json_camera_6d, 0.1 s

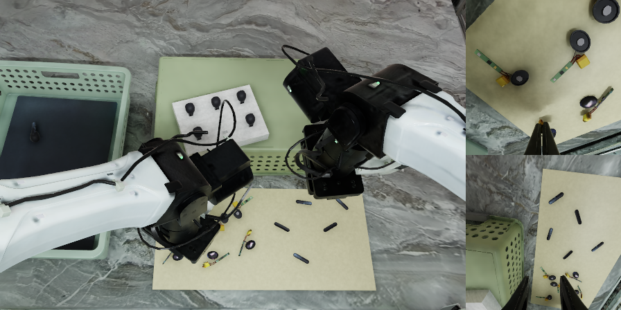R 128 35 653, -6 35 94, 11 93 -34, 33. L -81 135 681, -7 45 89, 82 53 -20, 3. Camera 712, 6 -44 -90
{"right": {"position": [0.128, 0.035, 0.653], "rotation": [0.993, -0.079, 0.092, 0.106, 0.934, -0.340], "gripper": 0.033}, "left": {"position": [-0.081, 0.135, 0.681], "rotation": [0.563, -0.719, 0.407, 0.823, 0.530, -0.201], "gripper": 0.003}}

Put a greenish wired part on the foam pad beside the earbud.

{"right": {"position": [0.128, 0.035, 0.653], "rotation": [0.993, -0.079, 0.092, 0.106, 0.934, -0.340], "gripper": 0.033}, "left": {"position": [-0.099, 0.098, 0.640], "rotation": [0.705, -0.614, 0.356, 0.707, 0.652, -0.274], "gripper": 0.000}}
